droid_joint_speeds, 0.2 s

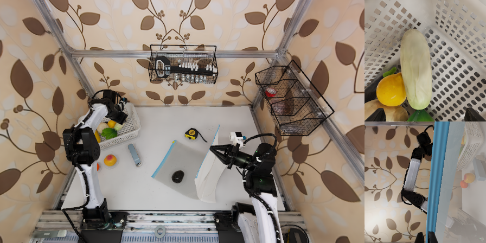R joints -9 38 33 -1 -73 84, 208 -176 314, 44 90 -3, -1 -3 -100, 4. L joints 2 126 112 -51 -3 26, 528 337 120, 41 7 -91, -36 -90 -24, 73. Camera -114 -57 882, 63 1 -78, 0 -100 -1

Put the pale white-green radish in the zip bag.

[0.00, 0.00, 0.00, 0.00, 0.00, 0.00, 0.99, 0.05, 0.05, 0.01, 0.06, 0.05, 0.09, 0.23]
